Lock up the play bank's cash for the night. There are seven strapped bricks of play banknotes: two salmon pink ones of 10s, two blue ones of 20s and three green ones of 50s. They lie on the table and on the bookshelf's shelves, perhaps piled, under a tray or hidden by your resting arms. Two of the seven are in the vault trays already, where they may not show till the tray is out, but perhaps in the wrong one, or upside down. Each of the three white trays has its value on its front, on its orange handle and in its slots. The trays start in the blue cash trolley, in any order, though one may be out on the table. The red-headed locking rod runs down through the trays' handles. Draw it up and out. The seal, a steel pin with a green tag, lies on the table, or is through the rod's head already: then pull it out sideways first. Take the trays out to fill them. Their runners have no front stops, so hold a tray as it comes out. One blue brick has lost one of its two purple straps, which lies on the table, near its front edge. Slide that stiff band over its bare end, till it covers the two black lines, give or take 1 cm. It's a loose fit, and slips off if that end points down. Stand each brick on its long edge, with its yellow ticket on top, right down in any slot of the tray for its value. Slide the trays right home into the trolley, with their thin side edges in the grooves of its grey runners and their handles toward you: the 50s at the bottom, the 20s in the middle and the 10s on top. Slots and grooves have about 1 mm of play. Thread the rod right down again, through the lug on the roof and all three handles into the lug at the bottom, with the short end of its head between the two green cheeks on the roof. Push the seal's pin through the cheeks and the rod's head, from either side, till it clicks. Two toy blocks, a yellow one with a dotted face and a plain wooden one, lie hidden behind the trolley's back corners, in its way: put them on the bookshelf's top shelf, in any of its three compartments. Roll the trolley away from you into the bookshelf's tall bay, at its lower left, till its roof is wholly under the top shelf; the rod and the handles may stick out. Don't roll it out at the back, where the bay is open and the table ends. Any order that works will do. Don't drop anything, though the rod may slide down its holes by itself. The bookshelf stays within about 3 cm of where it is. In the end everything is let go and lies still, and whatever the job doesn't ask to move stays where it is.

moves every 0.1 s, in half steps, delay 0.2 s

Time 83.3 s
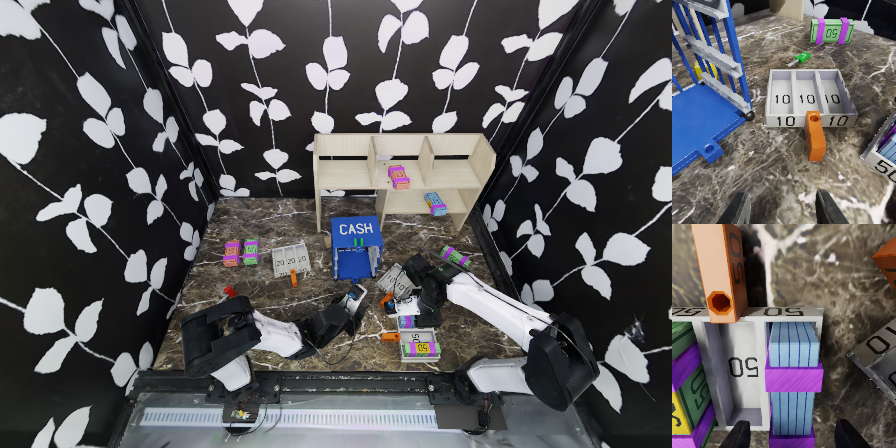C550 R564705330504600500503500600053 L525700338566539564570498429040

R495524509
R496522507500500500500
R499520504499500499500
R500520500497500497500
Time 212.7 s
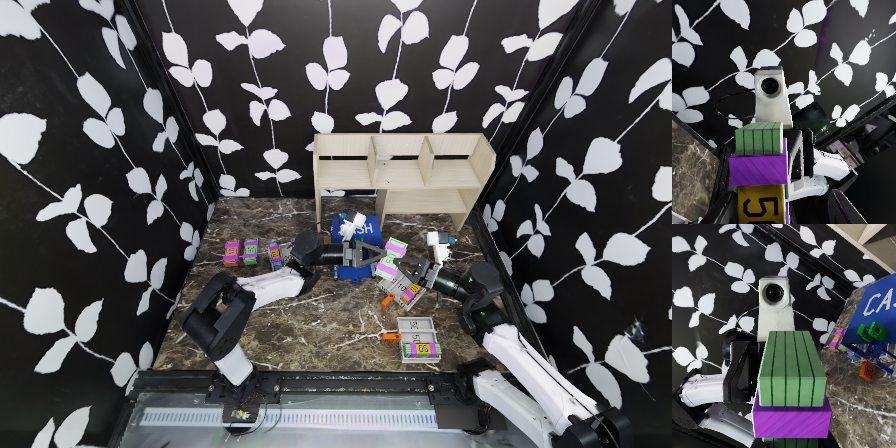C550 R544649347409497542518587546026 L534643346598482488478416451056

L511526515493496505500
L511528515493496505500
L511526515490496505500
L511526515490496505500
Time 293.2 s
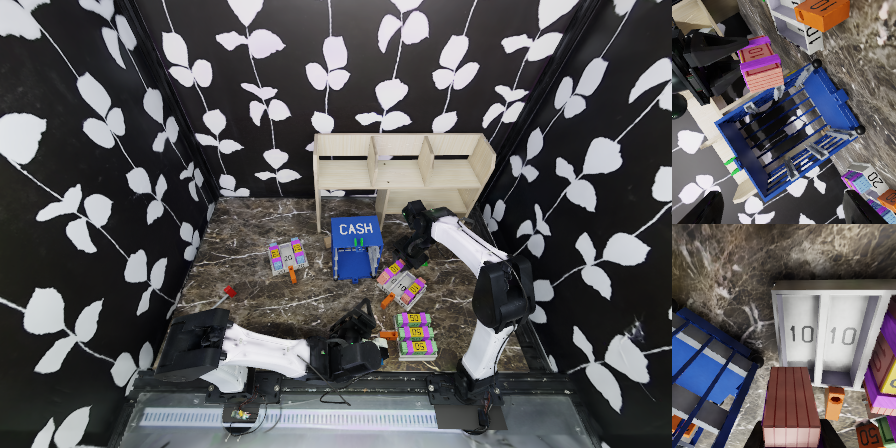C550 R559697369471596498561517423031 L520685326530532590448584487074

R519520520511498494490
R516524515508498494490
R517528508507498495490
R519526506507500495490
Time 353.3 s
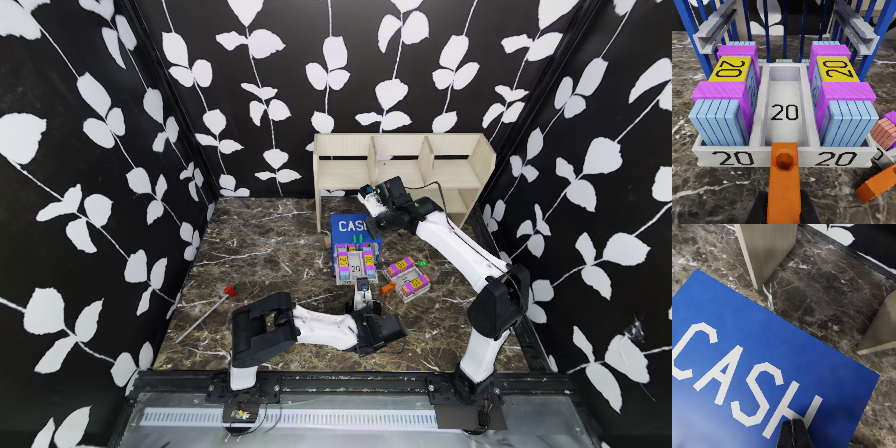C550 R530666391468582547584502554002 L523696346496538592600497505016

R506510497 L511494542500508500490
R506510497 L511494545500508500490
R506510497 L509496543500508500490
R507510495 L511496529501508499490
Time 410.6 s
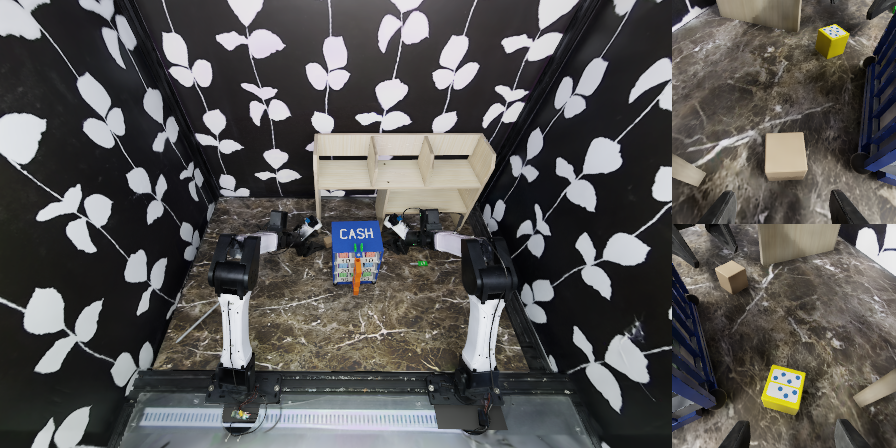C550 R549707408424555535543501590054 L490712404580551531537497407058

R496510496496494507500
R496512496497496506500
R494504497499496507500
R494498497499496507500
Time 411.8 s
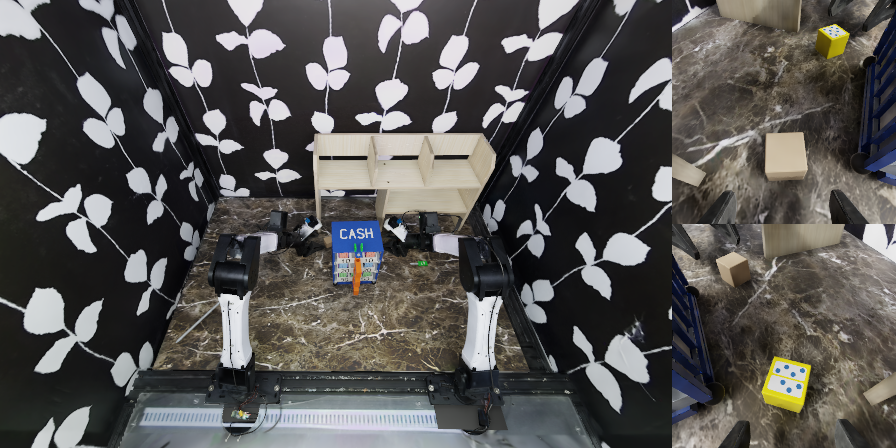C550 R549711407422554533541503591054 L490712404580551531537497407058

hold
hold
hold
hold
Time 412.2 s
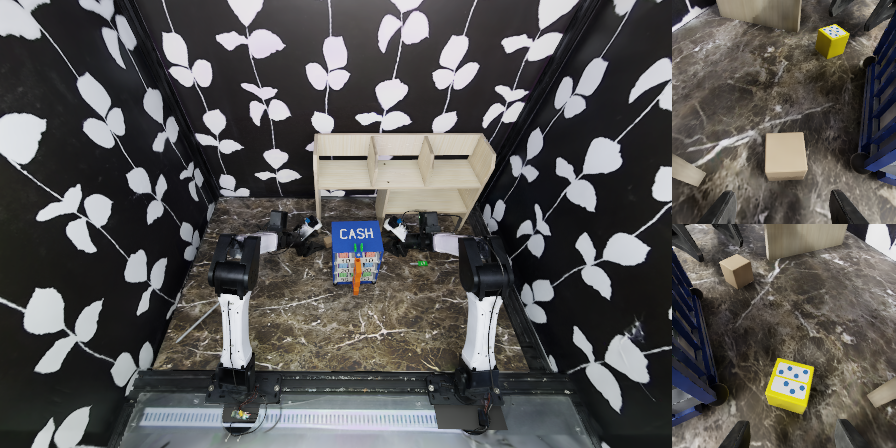C550 R549710407422553532541504591054 L490712404580551531537497407058

hold
R488508513503504500500 L516508512503492500500
R477512522503506500500 L527514521504486498500
R476514527506506500500 L530518524504484498500
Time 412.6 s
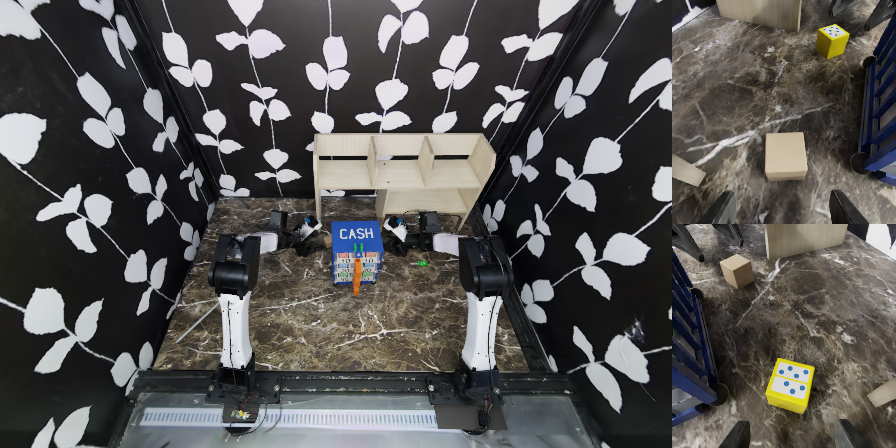C550 R549710407422553532541504591054 L490711405580551531538498407058

R472514526504506498500 L532528513499490499500
R473510521504506498500 L526528507497494500500
R474508520504506498500 L520526505
R480508517503506497500 L517520505
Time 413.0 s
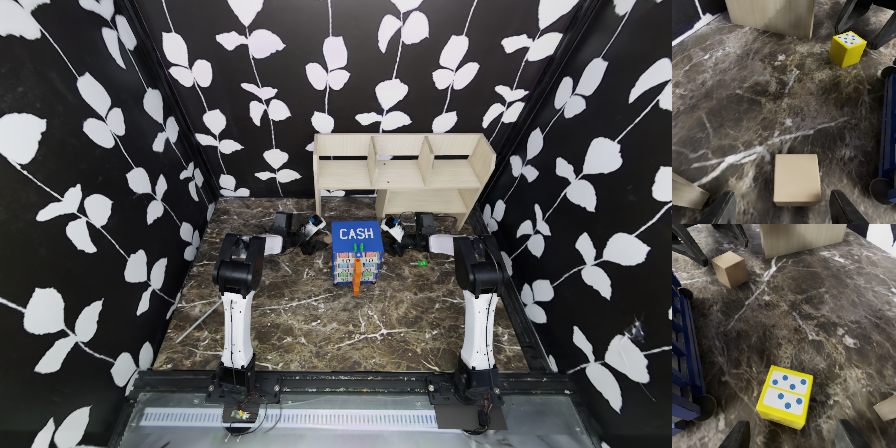C550 R546713409422553533541505591054 L494713407579549536542500409058

R485508516503506497500 L514514505
R487508515503504497500 L516512503497500500500
R485508513 L514512505
R482510511 L517514505
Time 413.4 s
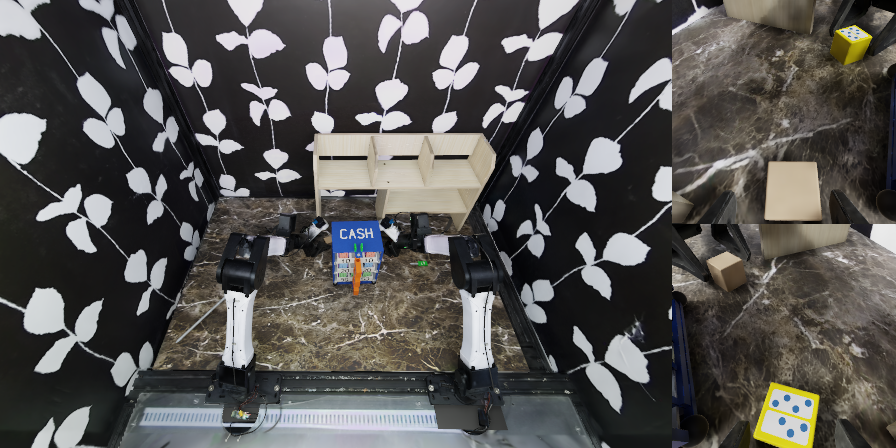C550 R543715410422553533541505591054 L496715408579550536543499409058

R485508508 L516512503
R489504509 L511508502
R495500509 L507504504
R498500509 L504502504
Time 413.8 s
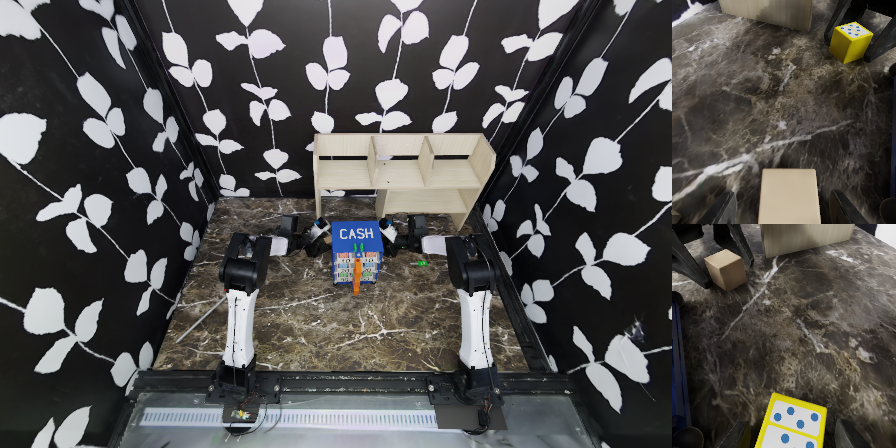C550 R541716411421553533541505591054 L498717408579550535542498409058

R498500509 L504502504
R498500509 L504502504
R497500506 L504500504
R497500503 L504500504
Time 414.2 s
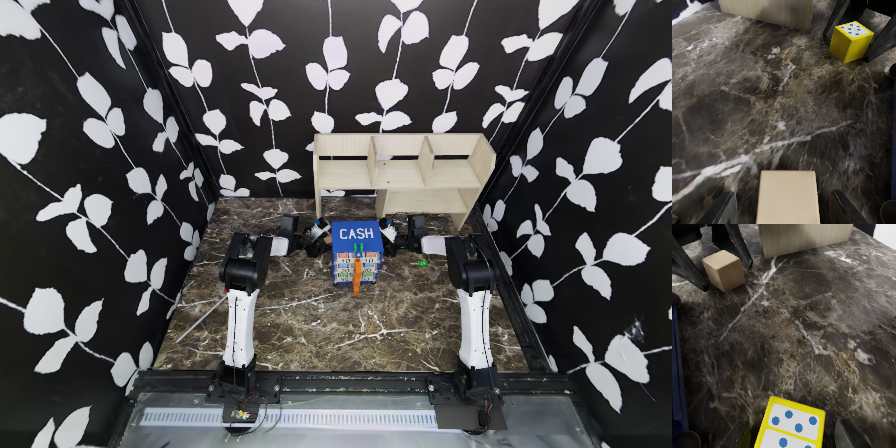C550 R541716411422553533541504591054 L498717408579550535542498409058

hold
hold
hold
hold
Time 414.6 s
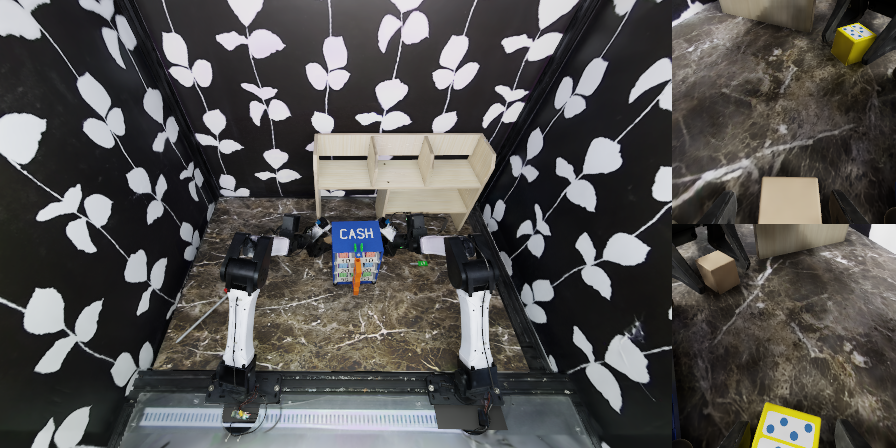C550 R541716412423553535543503590054 L498717408579550536542498410058

R500502497499498499460 L499502499500502500460
R500502497499498499460 L499502499500502500460
R500502497499498499479 L499500499500502500476
R500502497499498499485 L500500497500500500486
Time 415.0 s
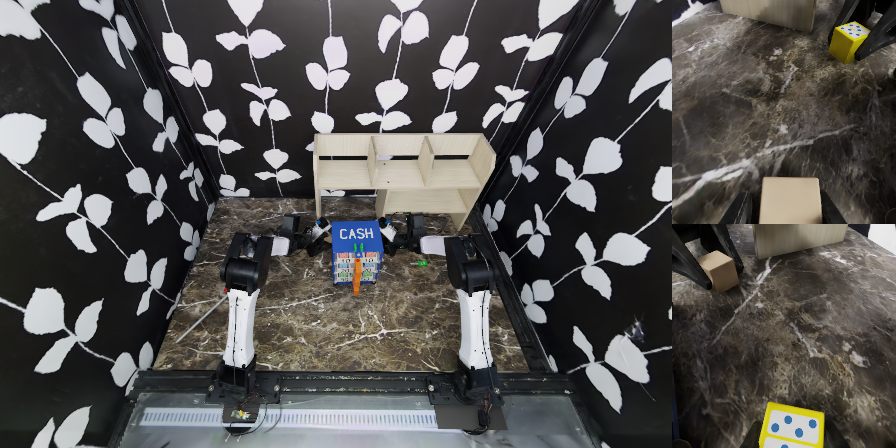C550 R541716412423553535543503590032 L498717408579550536543498410034

R500502497497498500485 L500500497500500500486
R500502497497498500485 L500500497500500500486
hold
hold
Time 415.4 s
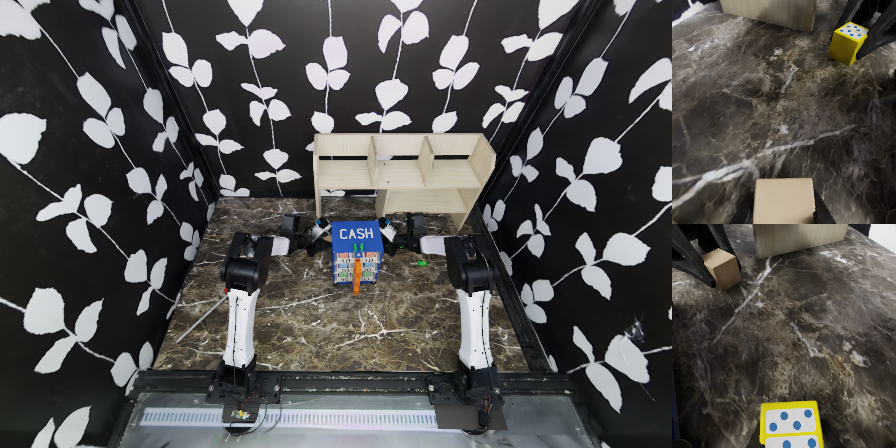C550 R541716412423553535543503590030 L498717409579550536543498410029

hold
hold
R519482485497500500490 L479482484496500502490
R538464473492500500490 L460466469492500500490
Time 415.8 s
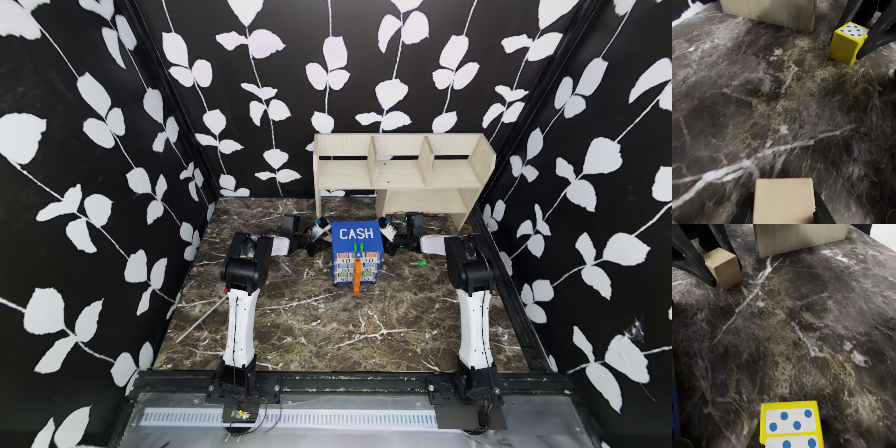C550 R541716412423554534543503590030 L498717409579550536543498410029

R548424476490516499490 L460424469489492501490
R557384484489530498490 L461384481490482499490
R547346499496540499490 L477346498497478497490
R537328509500544497490 L489336503500474497490
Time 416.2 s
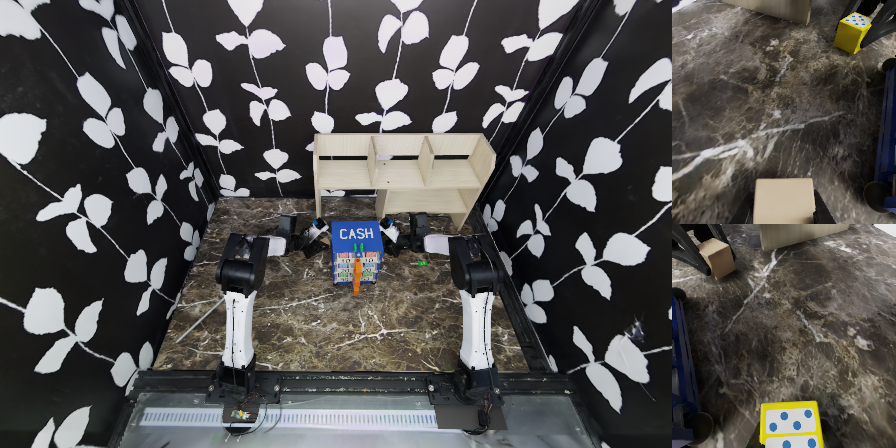C550 R544714409424556532544508589030 L495714405577553535544494411029

R536336505500544497490 L492344503500472497490
R537352501496546496490 L495348506497472497490
R537356504496546496490 L496344507499470499490
R537346507498548496490 L495340509500468497490
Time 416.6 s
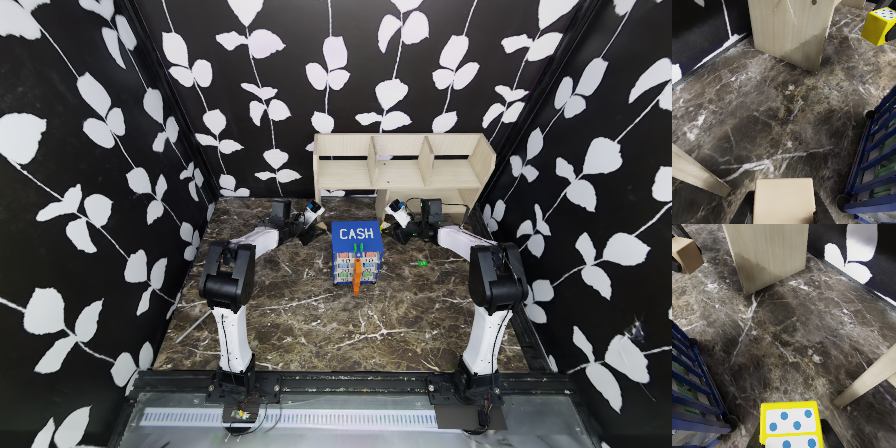C550 R550691409431557545559508580030 L493692406574551544554495416029

R536332511501550496490 L498336523504460496490
R537326512504552496490 L500336535507454495490
R540338531508558497490 L521354560508448494490
R543354545510562498490 L534372576510442492490
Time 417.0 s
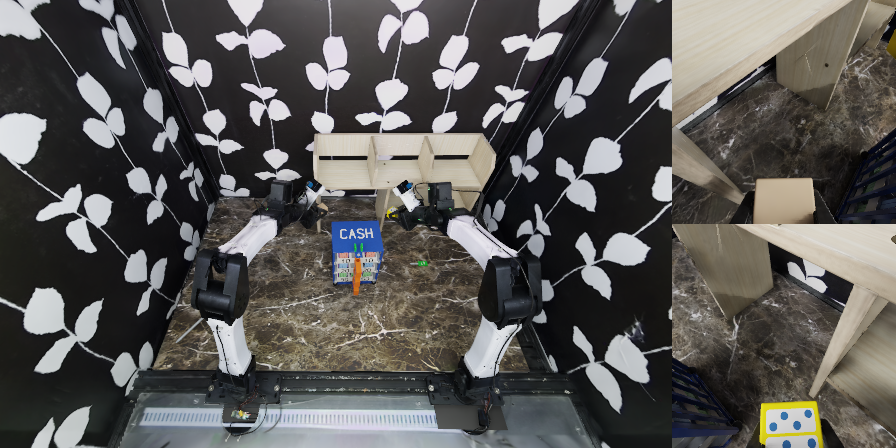C550 R554674411442560555573508568030 L494672409568549554564496423029

R539396552510560498490 L542418581508448491490
R537430558508554500490 L541474580501454493490
R536472562503552500490 L534510576496458496490
R529498545500538500490 L516512554496468499490
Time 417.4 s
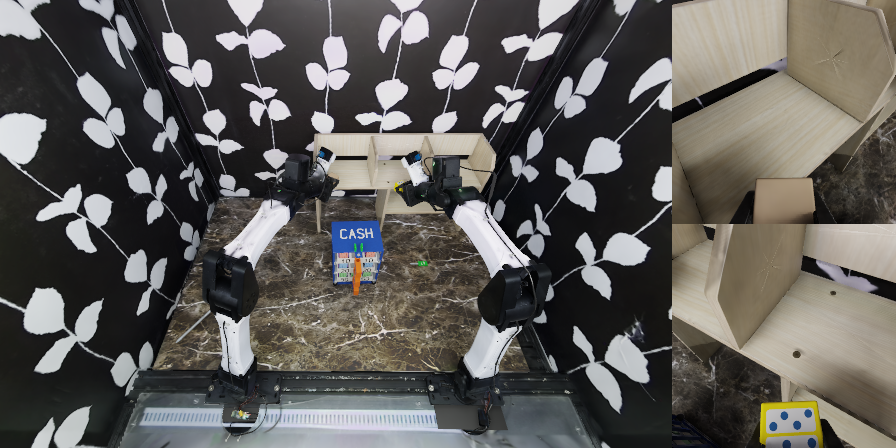C550 R557648417459556572588503547030 L504647420557539573579499439029

R525494555504540501490 L522496544503478497490
R522478565510540501490 L530482535507486495490
R518466567514536502490 L534476534508492494490
R510478558514528502490 L525490523507494495490
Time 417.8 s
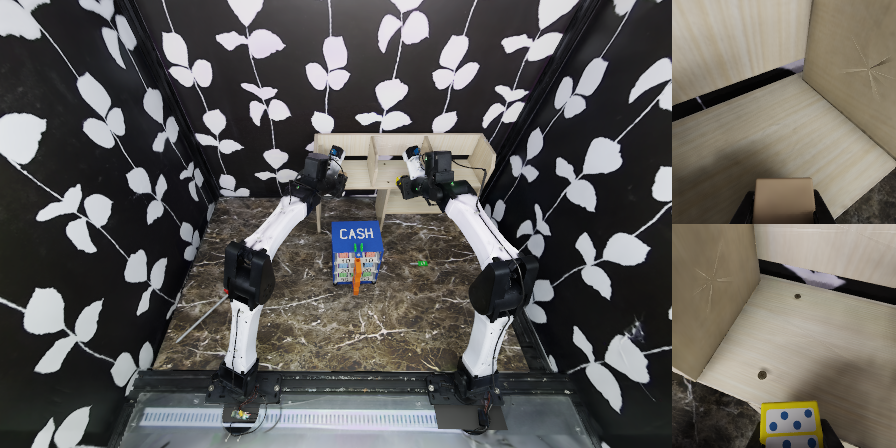C550 R560650425472559576595504532030 L511652429548541578586498449029

R508490545511522502490 L511504512506494497490
R501490541511518502490 L499504510507494495490
R502488534513514504490 L496510510506494497490
R504482522516510503490 L495508506503494497490
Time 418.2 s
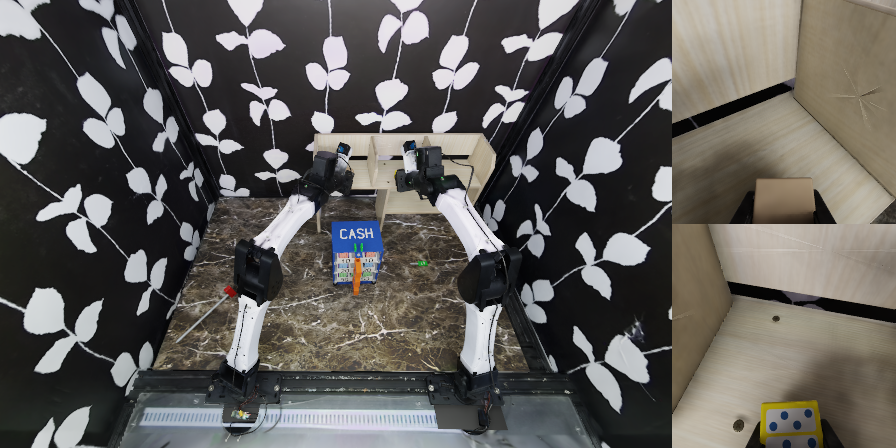C550 R560652433480558579597503522029 L516652431548538579586498449029

R508476518517510505490 L494498503504494498490
R508478515516510503490 L493496502
R510480509513510504490 L492496500
R510486504510508501490 L490496499
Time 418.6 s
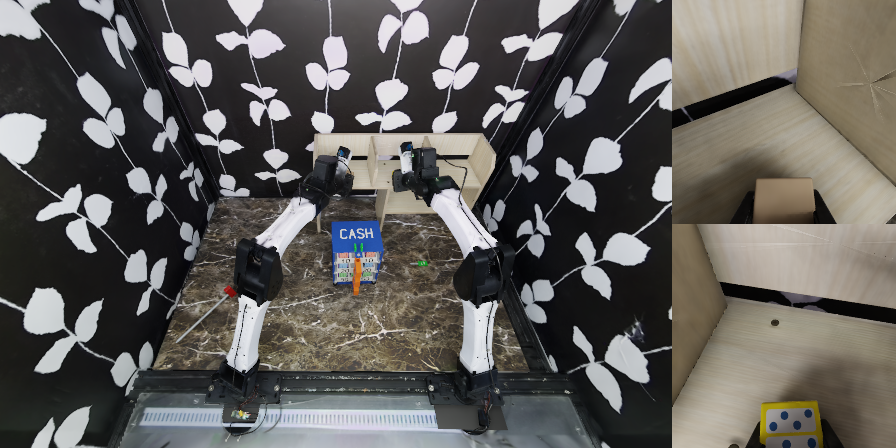C550 R559654435481557580598503521029 L516655432548538579586497449029

R510492501507508501490 L490498499
R511498497504508501490 L490498499
R511496494503508500490 L490498499
R512496492500508500490 L491498498
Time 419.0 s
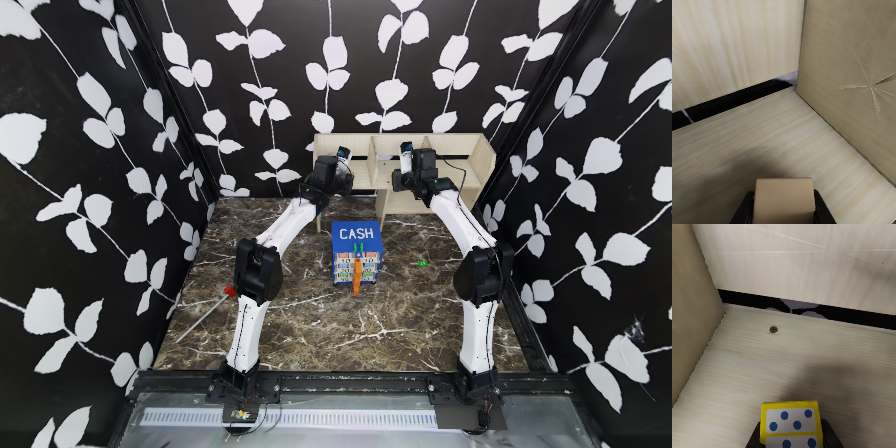C550 R559654437481554582598503521029 L516655432548537580586498449029

R512496489500508500490 L491498498
R512496489500508500490 L493498496
R512496489500508500490 L496498496
R512496489499508499490 L498498496
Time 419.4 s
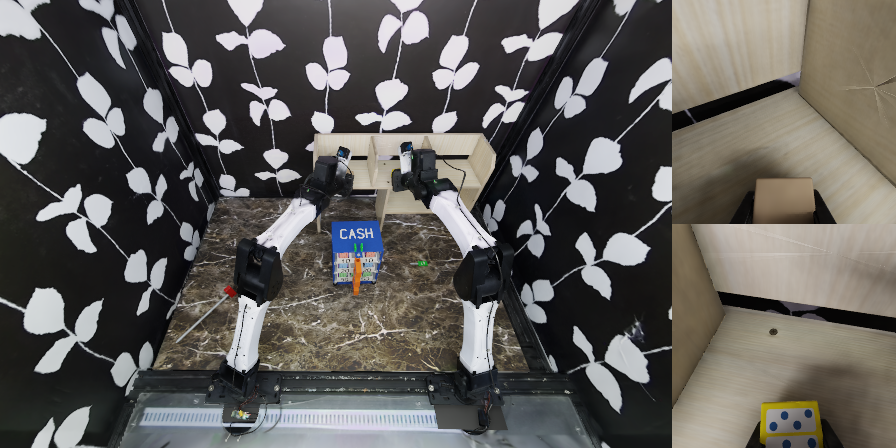C550 R559654437481553582598503521029 L516655432547536581587498451029

R511496491499508499490 L498498496
R510496492
R508496494
R506496497
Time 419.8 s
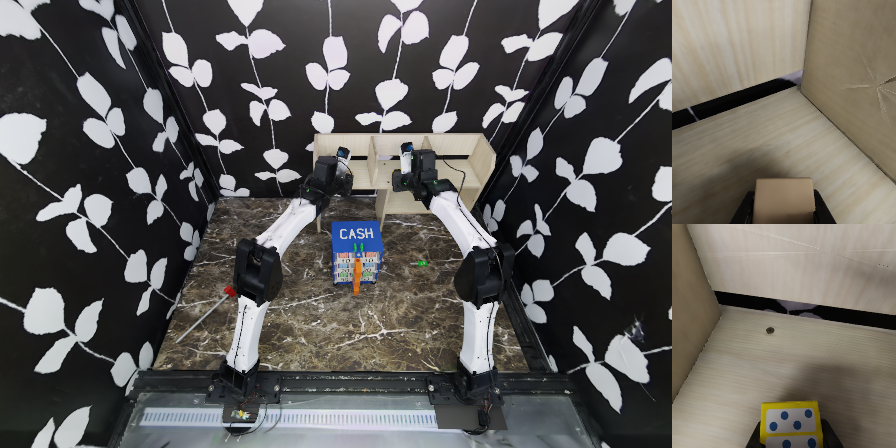C550 R559654437482553583598503519029 L515655432546537581587498452029

R503496500
hold
hold
hold
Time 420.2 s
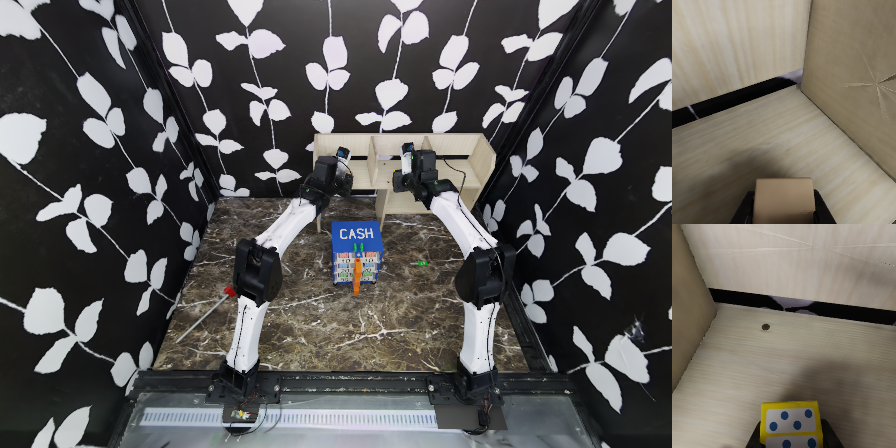C550 R560654436484554583599503517029 L515655432546537581587498452029

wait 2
R500498500500498500523 L500498500500502500523
R500498500500498500523 L500498500500502500523
R499494501501498501517 L503496500501502499517
R496490504 L503488503
R494490503 L504488504
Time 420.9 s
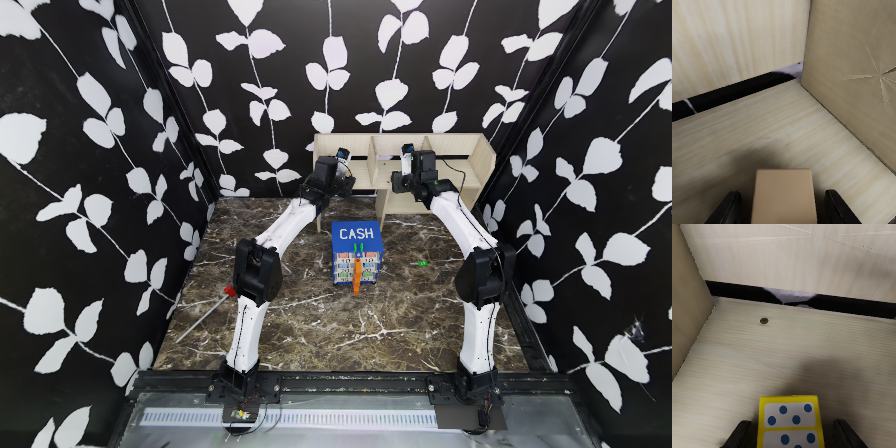C550 R560655435485556582599502517050 L515656432545539580587498452051

R494490503 L504486504
R496490504 L503486503
R496490504 L503488503
R500476479 L488480478
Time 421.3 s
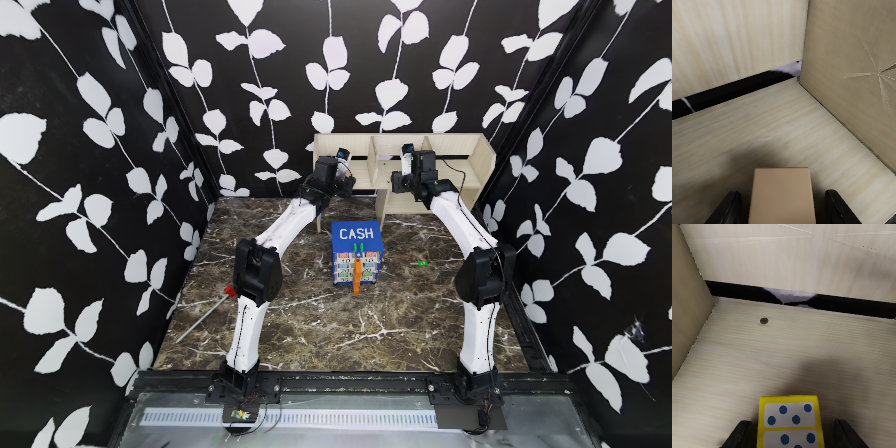C550 R560655435485556582599502517051 L515656431546539580587498451051

R506460452 L473472452
R509460451 L474470455
R509458449506494500500 L465470449497502503500
R505468450504486498500 L459484447495504506500
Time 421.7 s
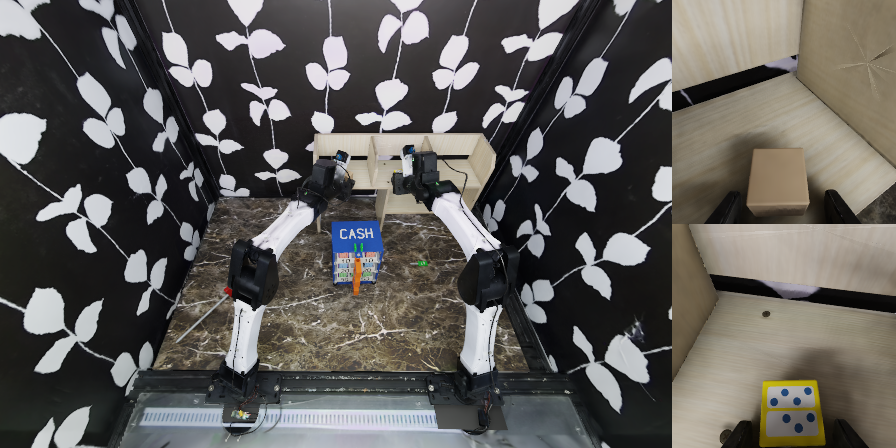C550 R561654432484556581598503517051 L514655427546539579587497451051

R503490446501482496500 L449512435485504511500
R502506453500474494500 L440532435480506517500
R507516463501470493500 L438546441474506520500
R510524471502468491500 L436560442471508523500
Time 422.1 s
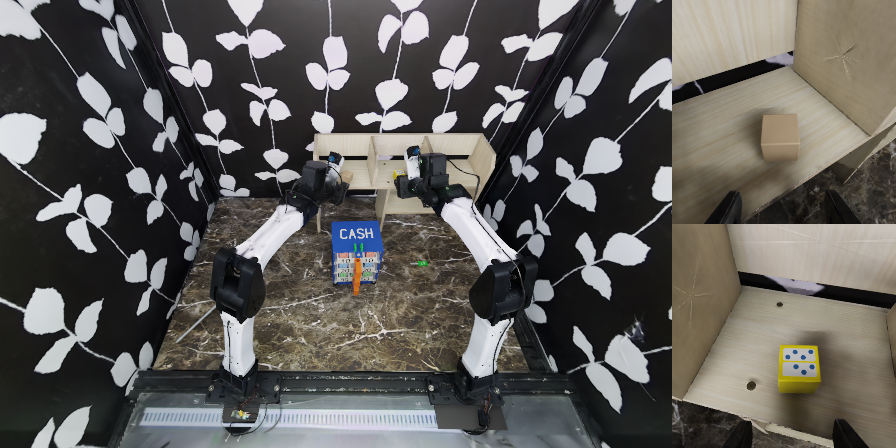C550 R561650423479556580597502524051 L508651418547541578586497449051

R505520480504472493500 L450560454473506521500
R505520480504470493500 L448562450471508523500
R507520477507466493500 L442558445470508521500
R516524474507464493500 L430558437467508524500
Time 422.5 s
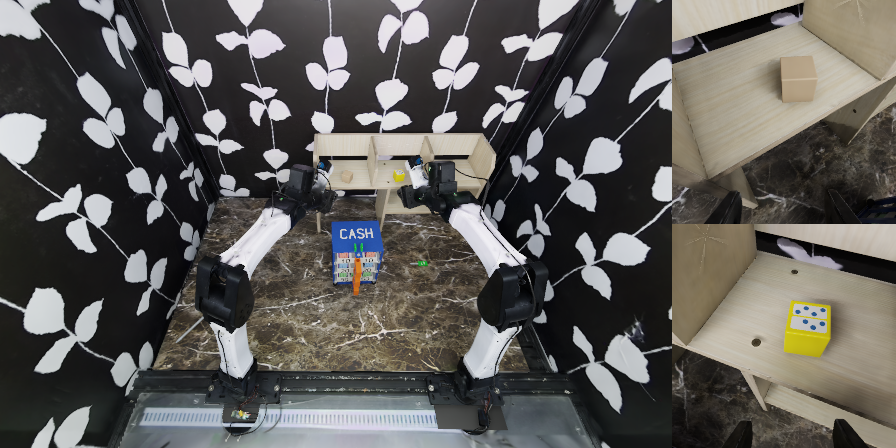C550 R562655419471559575593500536051 L499656411545552572585499448051

R513518477505470494500 L439548445473506521500
R511520475504468493490 L440546444473506521489
R510528471502466491490 L439554439471508520489
R517540464500464492495 L429560436469508523494
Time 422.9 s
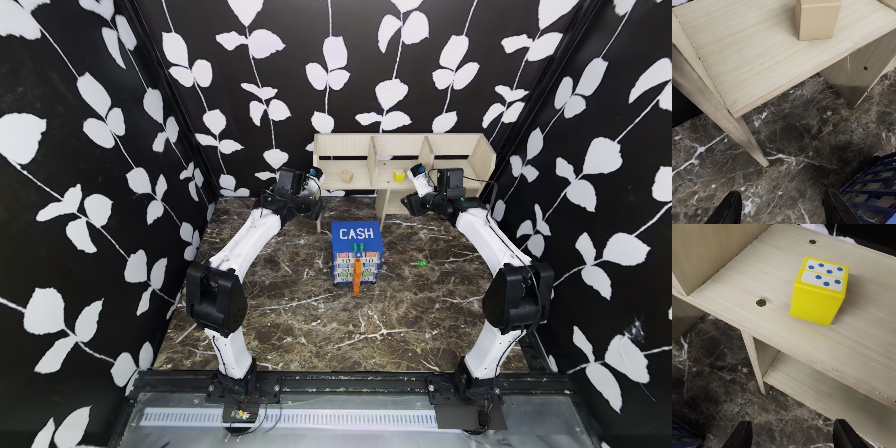C550 R565660416463561570588497548049 L490661405541564565584501446049

R514536467497470492500 L439552445473506518500
R512540463495468493500 L442548442473508518500
R511542461494464492500 L440548438471508520500
R516554455491462492500 L430552431470508521500
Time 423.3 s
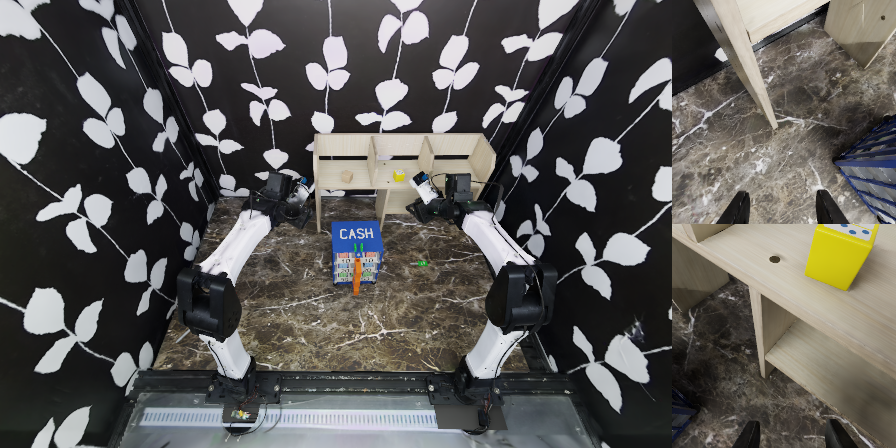C550 R569665412457563564580494560042 L480666399537573557583502445041

R515550462491470492500 L442544442473506518500
R512560460488468492500 L442544439471508517500
R512572457485466492500 L442546436470510519500
R517582454483462492500 L430550429468510520500
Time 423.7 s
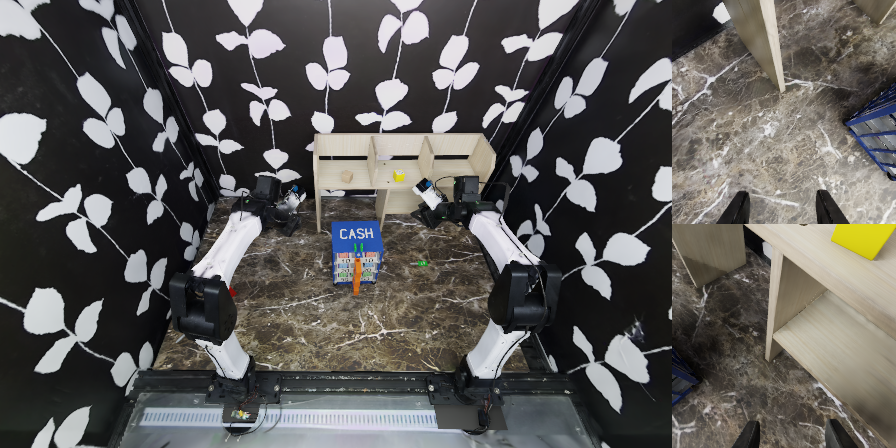C550 R572668408451566558571490570042 L471671392531581549582503443041

R514576464483472495500 L447540439472508516500
R512576463483470495500 L447540439472508516500
R511570461486468495500 L442542439473508518500
R518574457486464495500 L427548431469506523500
